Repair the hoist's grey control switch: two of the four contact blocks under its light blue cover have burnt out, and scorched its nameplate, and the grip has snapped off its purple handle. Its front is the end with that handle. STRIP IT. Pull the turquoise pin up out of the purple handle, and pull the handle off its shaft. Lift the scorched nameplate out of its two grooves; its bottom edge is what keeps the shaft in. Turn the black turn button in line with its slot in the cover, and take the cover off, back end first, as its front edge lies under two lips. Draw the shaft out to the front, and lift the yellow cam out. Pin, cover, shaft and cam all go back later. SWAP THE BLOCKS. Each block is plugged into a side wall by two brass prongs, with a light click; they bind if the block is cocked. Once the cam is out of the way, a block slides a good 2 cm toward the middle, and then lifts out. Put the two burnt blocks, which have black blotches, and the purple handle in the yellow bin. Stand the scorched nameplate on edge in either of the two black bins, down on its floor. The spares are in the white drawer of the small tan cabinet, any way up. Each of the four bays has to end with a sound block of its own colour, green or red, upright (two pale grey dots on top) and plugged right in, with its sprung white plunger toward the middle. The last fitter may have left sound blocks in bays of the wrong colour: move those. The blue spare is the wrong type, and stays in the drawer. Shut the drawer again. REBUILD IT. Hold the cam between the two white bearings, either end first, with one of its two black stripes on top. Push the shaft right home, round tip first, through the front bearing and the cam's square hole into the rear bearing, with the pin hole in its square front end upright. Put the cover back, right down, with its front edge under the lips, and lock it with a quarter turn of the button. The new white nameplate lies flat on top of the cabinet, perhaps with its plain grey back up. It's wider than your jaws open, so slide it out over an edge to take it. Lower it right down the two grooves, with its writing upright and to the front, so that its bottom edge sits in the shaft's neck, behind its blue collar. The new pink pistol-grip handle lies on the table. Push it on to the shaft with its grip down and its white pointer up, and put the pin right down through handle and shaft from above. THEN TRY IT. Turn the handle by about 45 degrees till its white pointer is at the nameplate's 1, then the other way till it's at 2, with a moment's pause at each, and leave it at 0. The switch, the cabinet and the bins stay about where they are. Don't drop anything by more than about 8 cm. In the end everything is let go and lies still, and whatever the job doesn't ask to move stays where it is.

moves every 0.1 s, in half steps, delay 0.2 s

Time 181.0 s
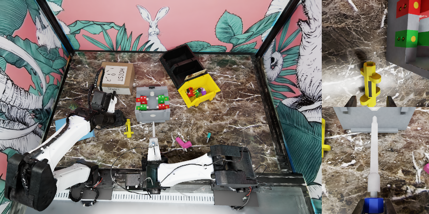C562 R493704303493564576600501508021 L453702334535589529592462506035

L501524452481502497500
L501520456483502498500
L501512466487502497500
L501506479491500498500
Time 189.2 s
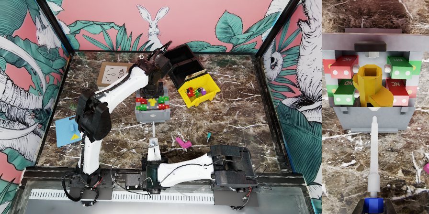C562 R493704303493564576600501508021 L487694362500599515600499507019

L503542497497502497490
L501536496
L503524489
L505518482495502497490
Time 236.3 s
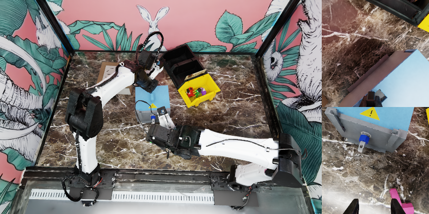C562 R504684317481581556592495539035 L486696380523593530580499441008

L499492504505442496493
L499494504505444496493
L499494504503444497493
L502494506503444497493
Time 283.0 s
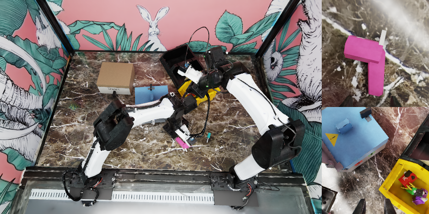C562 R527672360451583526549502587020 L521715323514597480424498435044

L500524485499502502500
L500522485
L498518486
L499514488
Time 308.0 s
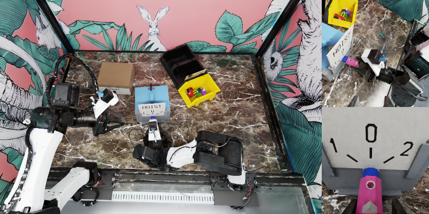C562 R491703331490529595599496511038 L465656316581557516540469414029

R573480449454512504500
R590510451446510498500
R593516452444508499500
R590512459442508501500
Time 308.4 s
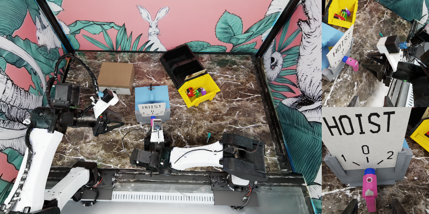C562 R495693324492542590600506506038 L465656316581557516540469414029

R591514463441508504500
R598520471440508502500
R600528471440508500500
R594530472440504500500
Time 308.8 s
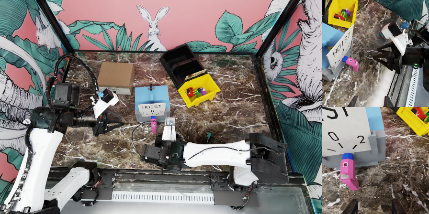C562 R507693320493563577599512499038 L465656316581557516540469414029

R590530473440502500500
R586530474440500500500
R582528475438496500500
R579528476438494502500
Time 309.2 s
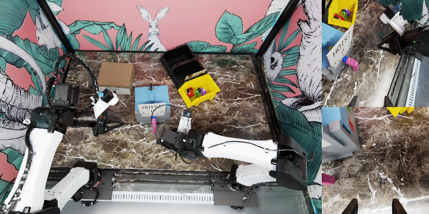C562 R521694321496581558598514487038 L465656316581557516540469414029

R577528477439492504500
R570526477439490506500
R565524478438488509500
R557518482439488512500
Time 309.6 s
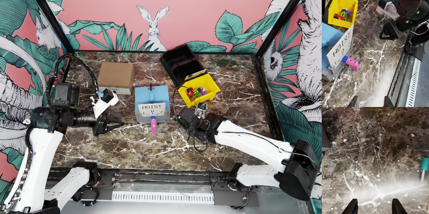C562 R535697323498594535596511475038 L465656316581557516540469414029

R551514488442488516500
R545510496445488517500
R541508499445488519500
R521502492461486517500
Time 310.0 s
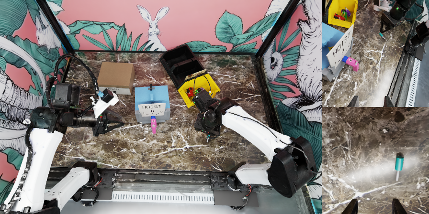C562 R549702326495600504594506466038 L465656316581557516540469414029

R516502489465486516500
R515500488467488515500
R517502495465492516500
R514502492473494514500
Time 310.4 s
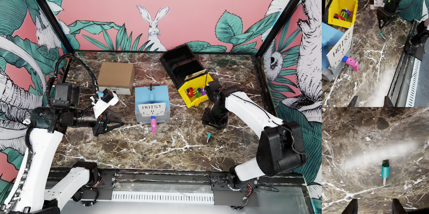C562 R555703329492599489594504465038 L465656316581557516540469414029

R505502482475492513500
R499500480476492513500
R497504482476494513500
R500506484478496510500
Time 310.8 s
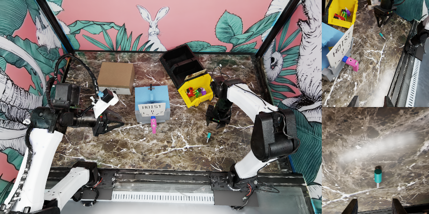C562 R559706331489597478593502464038 L465656316581557516540469414029

R499504482478496510500
R499502482480498510500
R499500482480498512500
R496496478482498511500
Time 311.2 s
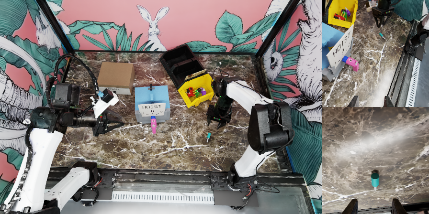C562 R560708332488595471593501464038 L465656316581557516540469414029

R492492479486496510500
R488490478488496509500
R488488478490496509500
R487490476490496509500
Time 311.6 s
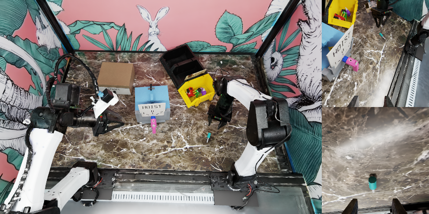C562 R561710332487594468593500464038 L465656316581557516540469414029

R487490476490496509500
R490490480491498506500
R494494485493498504500
R495496491
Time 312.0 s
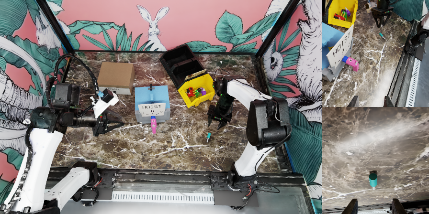C562 R561709331485593465593501464038 L465656316581557516540469414029

R497498497
hold
hold
hold
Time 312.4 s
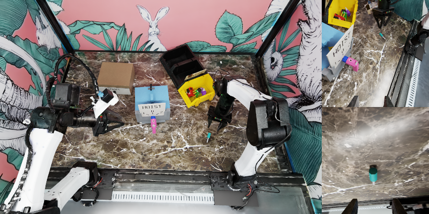C562 R560708329484591463593502465038 L465656316581557516540469414029

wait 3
R495520497502500499500
R490536494504500501500
R490536494
R491538488
R492536492
R491540488
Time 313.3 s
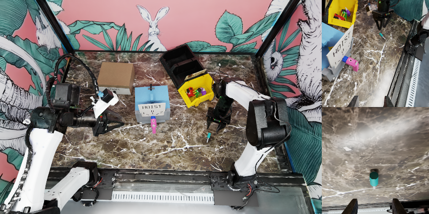C562 R559711329484592463594503466038 L465656316581557516540469414029

R492538486
R493530489
R494526491
R494526491
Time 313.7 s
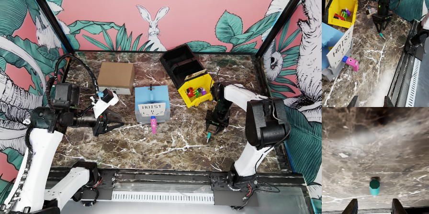C562 R559715327484592464594503466038 L465656316581557516540469414029

R492528488
R494524487
R494522487498500501500
R496522485
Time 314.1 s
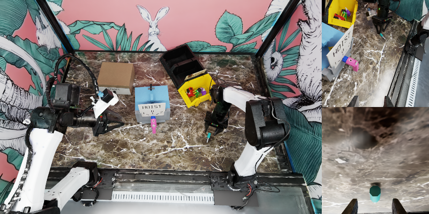C562 R558717327484592464594503466038 L465656316581557516540469414029

R496520485
R496516486
R498512492
R498510492
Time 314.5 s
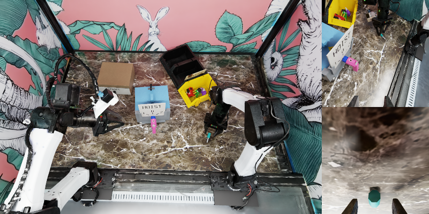C562 R558719326484592464594503466038 L465656316581557516540469414029

R498510492
R498510492
R498508492498502499462
R498506494498502499462
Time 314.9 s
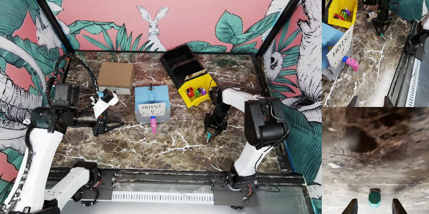C562 R558719325484592464594503466038 L465656316581557516540469414029

R499502498499502498484
R499502498500500500489
R499502498500500500489
R499502498500500500489
